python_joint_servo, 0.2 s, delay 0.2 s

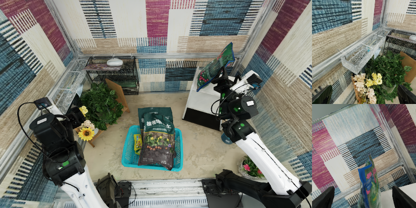R joints 25 63 72 18 40 12, 343 -265 538, 90 -28 33, -10 -88 -47, 86. L joints 33 49 89 -51 1 -1, 210 428 475, 83 52 -21, 53 -85 0, 94. Camera -98 60 895, 63 -1 -78, -3 -100 -1
right.servo_j([0.439, 1.106, 1.258, 0.320, 0.690, 0.215])
right.gripper.move(0.086)
left.servo_j([0.580, 0.863, 1.561, -0.890, 0.025, -0.010])
left.gripper.move(0.094)

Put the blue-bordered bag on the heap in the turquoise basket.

right.servo_j([0.439, 1.107, 1.261, 0.177, 0.682, 0.200])
right.gripper.move(0.085)
